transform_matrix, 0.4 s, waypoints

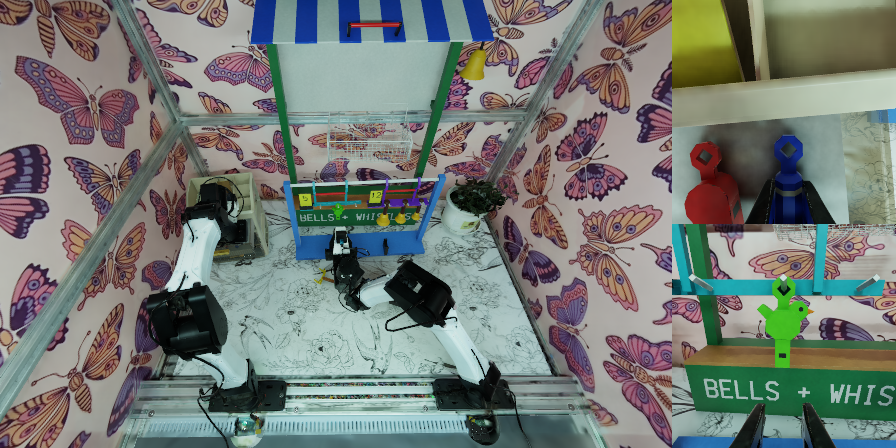R 455 52 155, 99 6 11, 6 -100 1, 22. L 400 369 205, 42 3 -91, 7 -100 -1, 15. Camera -115 62 903, 63 0 -78, -1 -100 -1
right matrix: -0.110 0.059 0.992 0.455 0.004 -0.998 0.060 0.052 0.994 0.011 0.110 0.155; gripper: 0.022
left matrix: 0.904 0.069 0.423 0.400 0.060 -0.998 0.034 0.369 0.424 -0.005 -0.906 0.205; gripper: 0.015

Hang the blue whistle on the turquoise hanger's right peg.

right matrix: -0.127 0.060 0.990 0.451 -0.009 -0.998 0.059 0.052 0.992 -0.001 0.127 0.166; gripper: 0.021
left gripper: 0.010
